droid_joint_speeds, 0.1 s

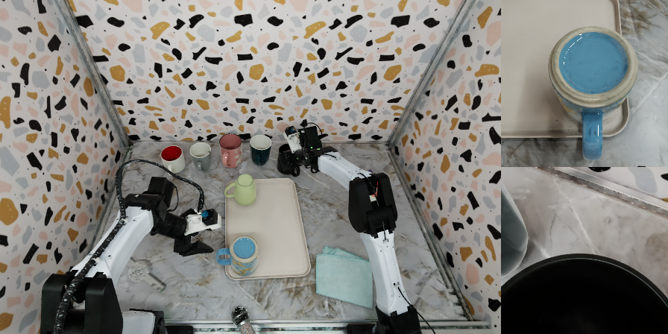R joints 16 142 116 -20 -6 -6, 610 -104 66, 63 30 -72, 42 -91 -1, 81. L joints -5 77 54 -60 46 80, 223 166 162, 3 -72 -69, -100 -4 0, 62. Camera -120 64 882, 64 -2 -77, -1 -100 1

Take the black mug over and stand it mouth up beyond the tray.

[0.00, 0.02, 0.01, 0.00, 0.00, 0.00, 0.58, 0.00, 0.01, 0.03, -0.03, -0.01, 0.02, 0.34]
